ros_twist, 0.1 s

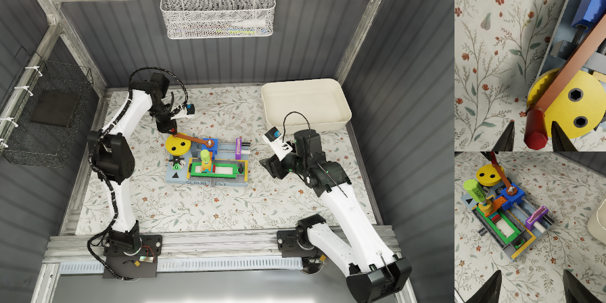R 225 -176 219, 57 52 -64, 67 -74 0, 64. L 415 171 128, 7 -19 -98, -97 -24 -3, 34. Camera -182 -48 959, 50 1 -86, -3 -100 -3

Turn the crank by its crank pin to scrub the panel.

right_twist: {linear: {x: 0.000, y: 0.000, z: 0.000}, angular: {x: 0.00, y: 0.00, z: 0.00}}
right_gripper: {position: 0.065}
left_twist: {linear: {x: 0.000, y: 0.000, z: 0.000}, angular: {x: 0.00, y: 0.00, z: 0.00}}
left_gripper: {position: 0.034}
